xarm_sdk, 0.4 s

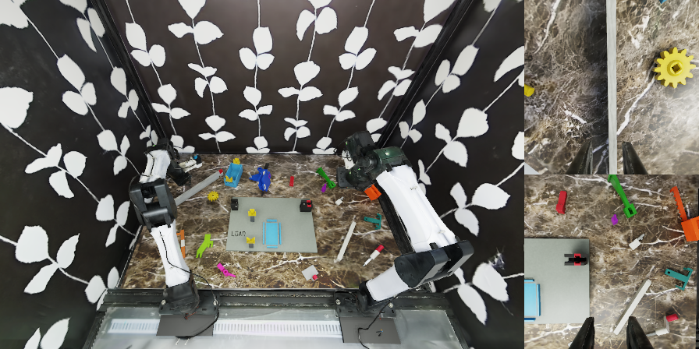R 332 -234 282, 39 -1 -92, -1 -100 0, 25. L 463 402 104, 20 -17 -97, -71 -70 -2, 24. Camera -124 59 883, 63 0 -77, 1 -100 1
right.set_servo_cartesian([331.5, -233.8, 282.2, 179.8, -23.0, -0.6])
right.set_gripper_position(228)
left.set_servo_cartesian([463.2, 401.7, 103.7, -178.7, -15.0, -45.6])
left.set_gripper_position(223)

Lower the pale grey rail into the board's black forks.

right.set_servo_cartesian([331.5, -233.9, 282.2, 179.9, -23.0, -0.6])
right.set_gripper_position(224)
left.set_servo_cartesian([461.0, 401.3, 94.9, -180.0, -14.9, -45.9])
